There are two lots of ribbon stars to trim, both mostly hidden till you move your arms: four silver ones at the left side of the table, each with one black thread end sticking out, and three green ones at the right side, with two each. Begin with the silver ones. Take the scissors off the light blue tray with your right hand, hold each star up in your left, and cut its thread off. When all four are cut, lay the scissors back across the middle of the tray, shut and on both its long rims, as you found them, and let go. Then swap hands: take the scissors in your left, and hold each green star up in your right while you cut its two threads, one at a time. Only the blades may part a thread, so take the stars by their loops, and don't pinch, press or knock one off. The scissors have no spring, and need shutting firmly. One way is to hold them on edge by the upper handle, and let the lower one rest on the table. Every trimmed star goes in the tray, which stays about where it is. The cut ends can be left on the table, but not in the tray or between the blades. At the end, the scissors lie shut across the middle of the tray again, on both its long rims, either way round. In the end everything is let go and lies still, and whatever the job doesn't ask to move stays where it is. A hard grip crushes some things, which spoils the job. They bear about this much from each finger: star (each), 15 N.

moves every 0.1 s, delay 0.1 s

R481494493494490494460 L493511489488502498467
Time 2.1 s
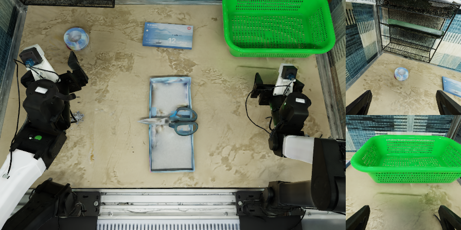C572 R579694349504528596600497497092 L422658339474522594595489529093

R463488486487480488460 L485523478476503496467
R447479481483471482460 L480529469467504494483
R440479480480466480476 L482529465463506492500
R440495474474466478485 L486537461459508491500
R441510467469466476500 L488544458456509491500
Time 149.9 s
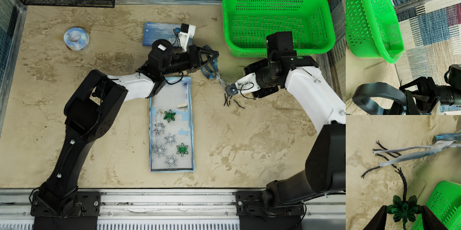C572 R563700344482594530464465586045 L536691364596505529512404476008

hold
hold
hold
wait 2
R493502496 L500499500
R486503492501501498500 L500498500
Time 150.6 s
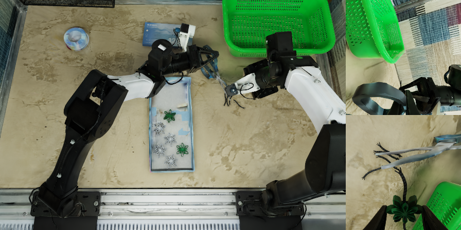C572 R562701343482594529464466587045 L536691364596505529512404476008

R482503490 L500498500
R483503489 L500498500
R494499494503502498500 L500504500492500498493
R501495499504503498500 L500510500484500497493
R505494501504503498500 L500516500477499496493
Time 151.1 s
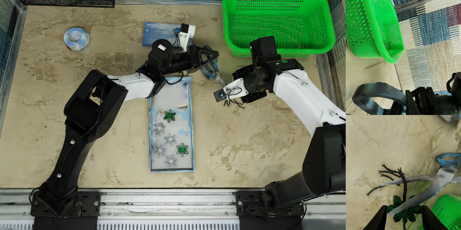C572 R554703340482595527463468587045 L536691364596505528510402482008

R506494501504502498500 L500522500473499495493
R505494501504501498500 L500530499471499496493
R505495501504501498500 L500536499470499497493
R505499500502501498500 L500549496472499501493
R504502499 L499559493474499505493
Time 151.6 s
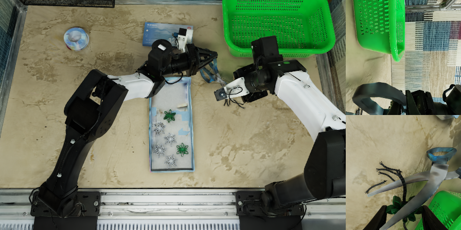C572 R555701340482594530464466587045 L535695364595508529507400506008

R503502500 L497570490475500508493
L495580487475500512493
L492588483475500514493
R499498502 L490599479473500517493
R499497502 L490597479474501517493
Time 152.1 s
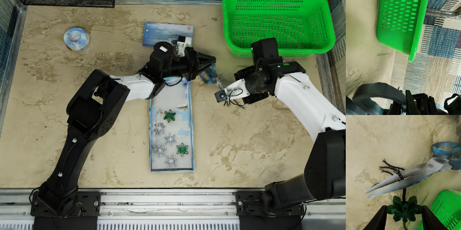C572 R556702339485594529464467587045 L535700364595513528508402518008

R499498502 L490596479474500516493
R504497505 L490595479475500516493
R510497507 L490595479476500516493
R518497511 L490594479476500516493
R523497514 L489594480476500516493
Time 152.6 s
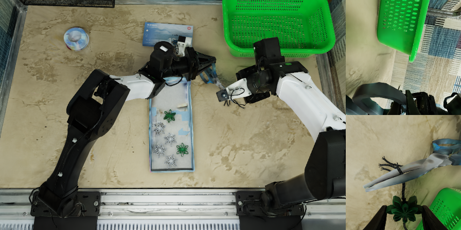C572 R560701341485594531466465587045 L535700364595513527508402519008

R516499510497518507500 L493570486483500511493
R507504504492537514500 L497545492490500506493
R500506500488556520500 L499529495495500503493
R497506500486567524500 L500513498500500500493
R497507500485575526500 L501503498505498494493
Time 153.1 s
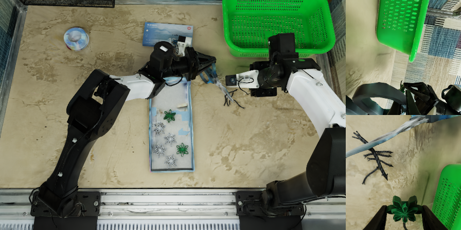C572 R564700343486593533511469594045 L535700364595513528508402518008

R497507501485578527500 L502494499509496489493
R497506501485580527500 L502491499515496492493
R497506501485581527500 L502496498519497497493
R496506501486582527500 L501502497521497502493
R496506501486582527500 L501503497523497505493
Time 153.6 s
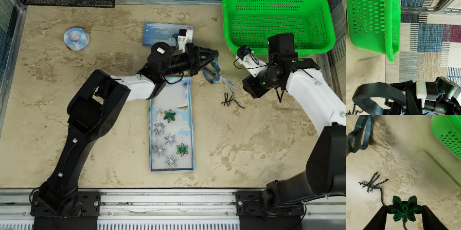C572 R563701343487594531590497544045 L536691365595499530499400498008

R495506501486582527500 L500504497524497506493
R495506501487582526500 L500503497524497506493
R495507500487582526500 L501504497518497505493
R495508500487582526500 L501505497511498503493
R496508499488573523500 L501504497506498502493
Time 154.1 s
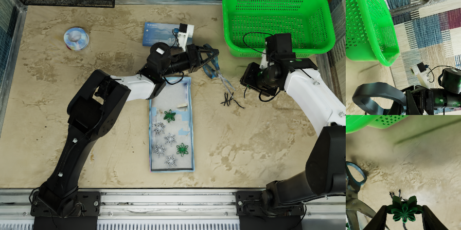C572 R561700344487594531576530442045 L536689365595497530505404474008

R497509498489564520500 L501503497503498501493
R498509498492543513500 L501503497
R500509497494526507500 L501503497
R501508498496513502500 L501503496
R500508498497506500500 L501503497
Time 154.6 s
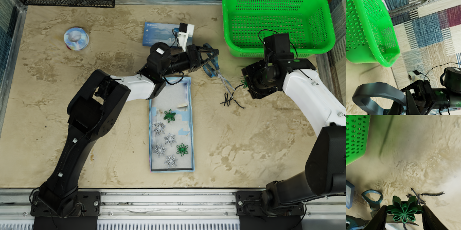C572 R561700345486594530538533414045 L536690365595497531506404473008

R501508498498503499500 L501502497
R501508498498501498500
R501508498 L499498500
R501506498 L499498500
R501504498 L499498500
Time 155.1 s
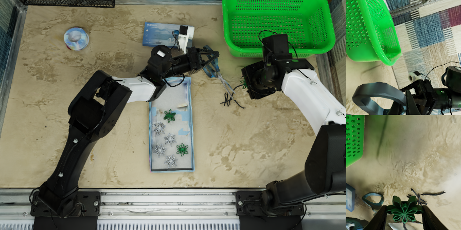C572 R560702344487595529536532412045 L536691365595498532507404472008

R502501499 L500498500
L500498500
L500498500
L500498500
hold
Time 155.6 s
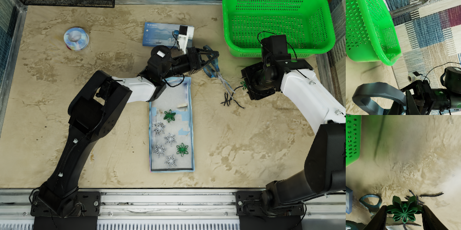C572 R561703344488595529536531412045 L536690365595497532507404472008

hold
hold
hold
hold
R494498497
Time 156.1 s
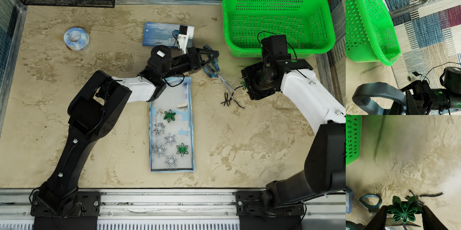C572 R561703344488595529537531412045 L536690365595497532507404472008

R489496493
R483496490
R481494490
R488492494502503501500 L500505500493501498493
R495490498502504501500 L500511500485501496493
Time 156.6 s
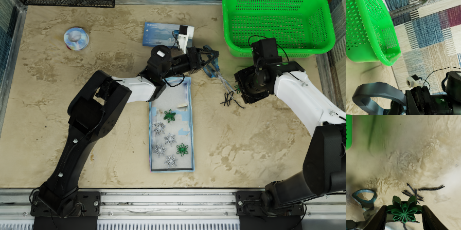C572 R555704341487596526539529413045 L536690364595497532506404474008

R501491500502504501500 L500517500477501495493
R501492501502503501500 L500523500473501494493
R501492501502502500500 L500531500470501495493
R501495501 L500538498468502495493
R501497500 L500550495469502499493
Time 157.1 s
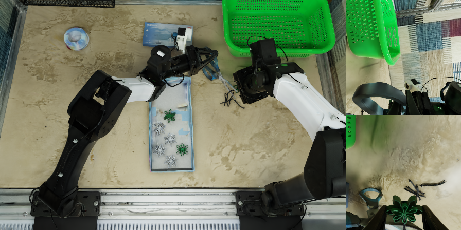C572 R555702341487595528537531413045 L536693365594500534501400497008

L500560494472502503493
L498572491473502508493
L496584488473502512493
L494594485472501515493
R498498501 L492604481471502517493
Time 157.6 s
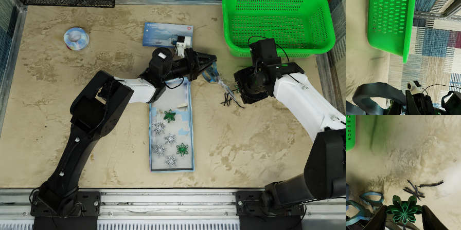C572 R556702340489596527537529412045 L536699364594506533501401514008

R497497502 L492601482473502517493
R497497504 L492598482475502517493
R503497507 L492597482476502517493
R509498509 L492596482476502516493
R518498513 L492596482476502516493
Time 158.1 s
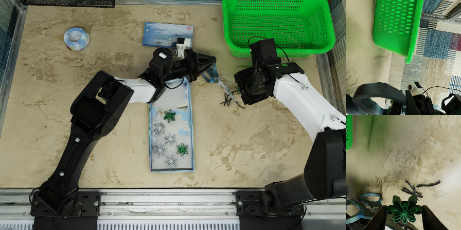C572 R556702341489596527537530412045 L536700364594506533501401515008

R525499517 L492596482476502516493
R519500514 L492596482476502516493
R509502509 L492596482476502517493
R501504503499497501500 L492596482476502516493
R499504502498498501500 L492596482476502516493
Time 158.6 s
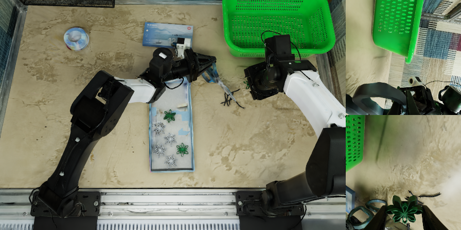C572 R562701344489595530535532412045 L536700364594506533501401515008

R500505502 L492596482476502516493
R500505502 L492596482476502516493
R501504501 L492596482476502516493
R501502500 L492596482476502516493
L492596482476502516493
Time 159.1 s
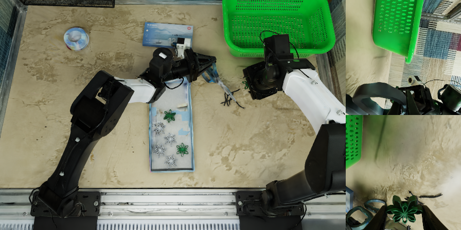C572 R562702345488595529537532412045 L536700364594506533501401515008

L492596482476502516493
R501501498 L492596482476502516493
R501501498 L492596482476502516493
R501501498 L492596482476502516493
L492596482476502516493
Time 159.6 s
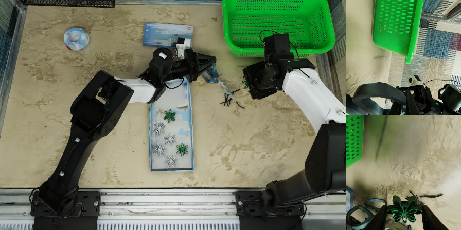C572 R562702345487595529537531412045 L536700364594506533501401515008

L492596482476502516493
L492596482476502516493
R506499481495479497500 L495571487483502512493
R513497462491459493500 L498547492491501507493
R518495446488442489500 L500529495496501503493
R517491438488432487500 L501512497501501500493
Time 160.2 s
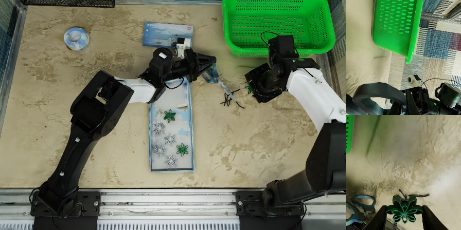C572 R567703335487598514566519427045 L536700364594506533501401514008

R510488439490427485500 L501504498503501498493
R505487441493425484500 L501497499505501497493
R494490447496425484500 L501493499511501499493
R485495450498426485500 L501491499517501502493
R466499460500428490500 L502489499522501505493
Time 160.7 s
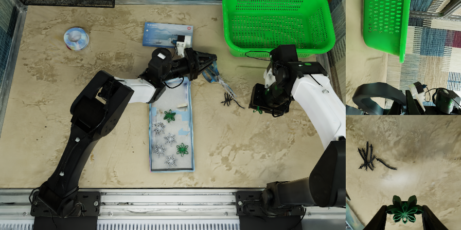C572 R565700318496600502600504498045 L536697364594501533499400505008

R452501471502431494500 L502485499525500506493
R438501482502433497500 L501483499526500505493
R432502488503436499500 L501483499526500505493
R428503494503437501500 L501489499519500504493
R425503499503438502500 L502495499512501503493
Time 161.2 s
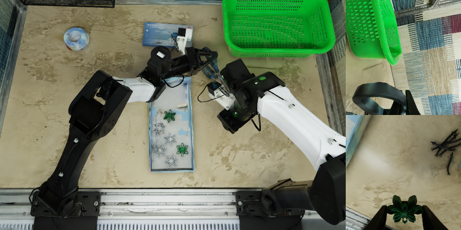C572 R537700309498600501558500581045 L536692365594498533506403476008

R423502501503438503500 L502498499507501501493
R422502500502437504500 L502499499504501501493
R437508498501456503500 L502499499
R452514496500474503500 L502499499
R476525494499489501500
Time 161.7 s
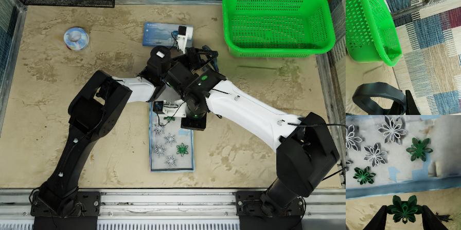C572 R512704311495600502502498600045 L536691365594498533507404472008

R488532495499495501500
R494534496
R497537495
R497529495
R497521495
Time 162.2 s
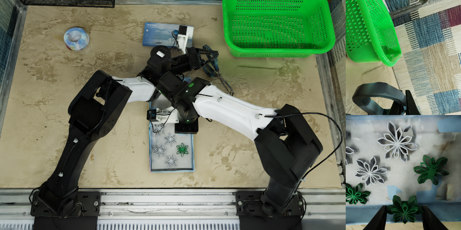C572 R511715311496600501500499600045 L536691365595497532507405471008

R497512496 L500500500
R498510494 L500499500
R499509493
R501509491
R502508491
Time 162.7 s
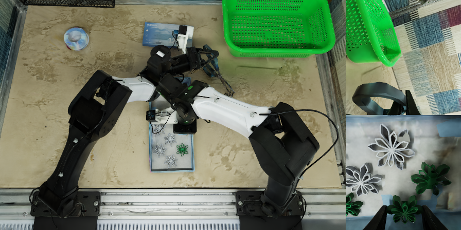C572 R510716312493600503500497600045 L536691365595497532507405471008

R502507491
R502507491
R502507490
R502506491
R500504493
